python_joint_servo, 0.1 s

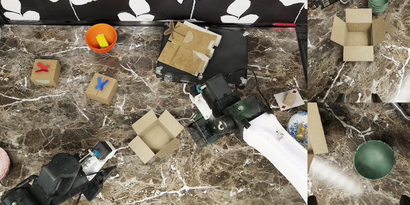R joints 30 87 69 -56 0 -2, 280 -138 128, 23 14 -96, 52 -85 0, 93. L joints -43 37 31 -35 4 4, 168 131 156, 50 -57 -65, -75 -66 0, 29. Camera -1 -3 939, 40 2 -92, 1 -100 -2
right.servo_j([0.525, 1.521, 1.203, -0.974, -0.008, -0.029])
right.gripper.move(0.093)
left.servo_j([-0.752, 0.641, 0.546, -0.610, 0.065, 0.070])
left.gripper.move(0.029)

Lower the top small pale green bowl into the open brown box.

right.servo_j([0.475, 1.617, 1.322, -1.168, -0.012, -0.077])
left.gripper.move(0.030)
